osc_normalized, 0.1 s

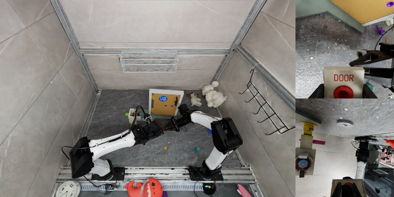R 252 -62 130, -23 89 -39, -94 -31 -15, 15. L 222 -7 170, 52 -41 -75, 16 -81 56, 49. Camera -120 63 901, 64 0 -77, 0 -100 0

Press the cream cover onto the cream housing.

[0.000, 0.000, 0.000, 0.000, 0.000, 0.000, 1.00, -0.001, -0.001, -0.002, 0.000, 0.000, 0.000, 0.86]
